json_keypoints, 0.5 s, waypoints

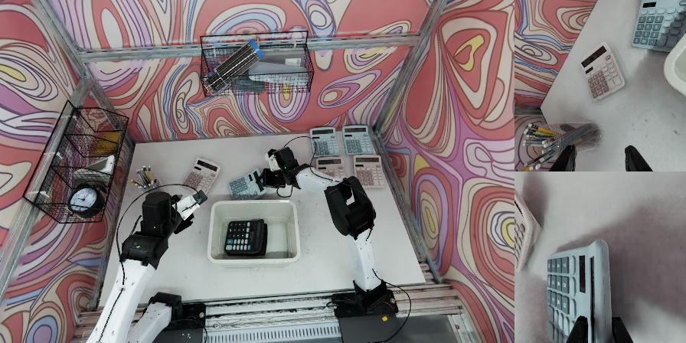R 463 -6 51, 33 62 -71, 17 -78 -60, 14. L 289 245 236, 79 -14 -60, -57 -53 -63, 35. Camera -128 24 997, 56 -2 -83, -6 -100 -2
{"right": {"points": [423.8, -80.2, 136.8, 460.1, 7.7, 61.7, 465.9, -19.0, 41.1]}, "left": {"points": [193.9, 261.6, 307.7, 273.2, 230.6, 218.7, 304.6, 259.7, 253.8]}}

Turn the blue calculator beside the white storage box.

{"right": {"points": [418.4, -85.0, 180.1, 452.6, -6.6, 95.3, 456.1, -22.8, 84.1]}, "left": {"points": [193.9, 261.6, 307.8, 273.2, 230.4, 218.8, 304.9, 259.9, 254.2]}}
